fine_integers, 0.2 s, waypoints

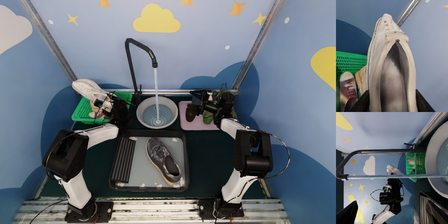R 466 -184 261, 47 88 0, -2 1 -100, 96. L 480 281 245, 69 73 2, 56 -55 61, 59. Camera -59 -40 794, 63 -3 -77, -2 -100 2
46643,-18428,26080,-15350,4008,-3659,9577,47965,28063,24500,-15716,-14266,-21666,5884

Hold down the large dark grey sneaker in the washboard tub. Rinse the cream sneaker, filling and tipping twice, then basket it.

46652,-18419,26066,-15353,4016,-3645,9600,50455,29176,20716,-15394,-16002,-19564,1868
